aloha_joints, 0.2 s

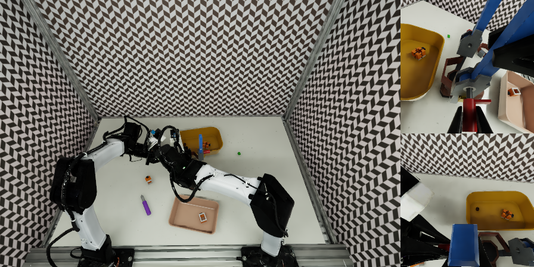R joints 56 102 78 -12 42 26, 361 41 219, 88 13 -45, 15 -99 0, 12. L joints -10 108 76 -36 64 45, 363 87 154, -1 -91 -40, -93 -15 34, 14. Camera -114 -56 892, 63 0 -77, -1 -100 -1
[-0.170, 1.886, 1.322, -0.631, 1.115, 0.791, 0.15, 0.976, 1.784, 1.370, -0.205, 0.737, 0.449, 0.13]

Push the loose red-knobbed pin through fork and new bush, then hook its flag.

[-0.188, 1.879, 1.302, -0.561, 1.103, 0.759, 0.00, 0.987, 1.805, 1.389, -0.200, 0.750, 0.460, 0.00]
